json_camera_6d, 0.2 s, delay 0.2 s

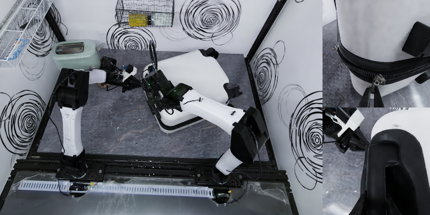R -32 -70 845, -30 -19 94, 92 -32 23, 28. L -108 -120 1001, 97 16 19, -2 81 -58, 7. Camera 894, 2 -51 -86
{"right": {"position": [-0.032, -0.070, 0.845], "rotation": [-0.258, -0.928, -0.268, 0.918, -0.321, 0.231], "gripper": 0.028}, "left": {"position": [-0.108, -0.120, 1.001], "rotation": [0.252, -0.556, -0.792, -0.023, 0.815, -0.580], "gripper": 0.007}}

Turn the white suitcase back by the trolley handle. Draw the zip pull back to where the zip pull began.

{"right": {"position": [-0.034, -0.062, 0.849], "rotation": [-0.302, -0.920, -0.251, 0.903, -0.361, 0.235], "gripper": 0.018}, "left": {"position": [-0.105, -0.135, 1.004], "rotation": [0.251, -0.518, -0.818, -0.050, 0.837, -0.545], "gripper": 0.002}}
